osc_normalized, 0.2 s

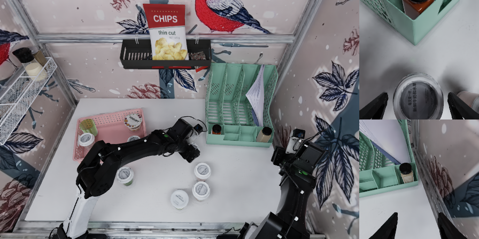R 301 -478 186, 77 -24 -59, -30 -95 -1, 54. L 379 -117 77, 35 -48 -81, -80 -60 1, 84. Camera -110 -65 877, 64 0 -77, 1 -100 0

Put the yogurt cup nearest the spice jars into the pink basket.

[0.000, 0.000, 0.000, 0.000, 0.000, 0.000, -0.27, -0.020, 0.023, -0.058, 0.012, 0.020, -0.001, -1.00]
